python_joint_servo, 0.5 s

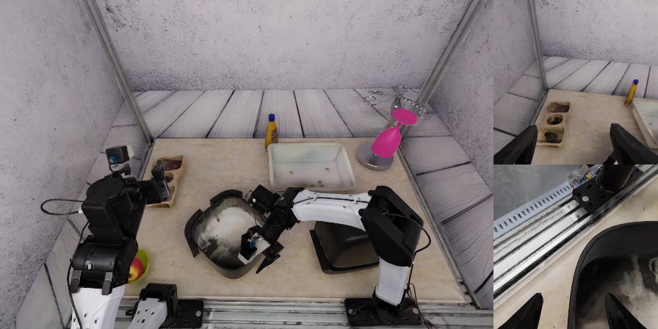R joints 54 106 71 -44 -44 -80, 121 62 105, -47 52 -71, 68 73 8, 60. L joints -4 34 59 -36 -7 -5, 234 311 399, 98 6 -18, 8 -100 6, 71. Camera -176 53 880, 65 2 -76, 0 -100 -3
right.servo_j([0.951, 1.849, 1.236, -0.764, -0.763, -1.397])
right.gripper.move(0.060)
left.servo_j([-0.065, 0.587, 1.034, -0.633, -0.129, -0.091])
left.gripper.move(0.071)

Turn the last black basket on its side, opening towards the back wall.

right.servo_j([0.951, 1.849, 1.236, -0.766, -0.763, -1.397])
left.servo_j([-0.051, 0.517, 1.034, -0.614, -0.055, -0.009])
left.gripper.move(0.072)
